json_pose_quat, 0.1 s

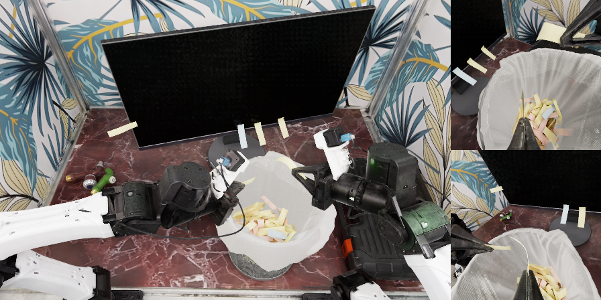R 181 -156 335, 59 73 -35, 67 -68 -28, 0. L 167 -37 299, 57 -71 -42, -79 -61 -5, 0. Camera -208 -12 867, 65 1 -76, 1 -100 0
{"right": {"position": [0.181, -0.156, 0.335], "rotation": [0.322, -0.787, -0.236, -0.471], "gripper": 0.000}, "left": {"position": [0.167, -0.037, 0.299], "rotation": [0.220, 0.750, -0.385, 0.491], "gripper": 0.000}}

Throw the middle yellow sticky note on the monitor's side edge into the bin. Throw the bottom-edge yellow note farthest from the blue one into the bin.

{"right": {"position": [0.169, -0.162, 0.330], "rotation": [0.300, -0.797, -0.239, -0.467]}, "left": {"position": [0.170, -0.044, 0.319], "rotation": [0.223, 0.753, -0.337, 0.519]}}
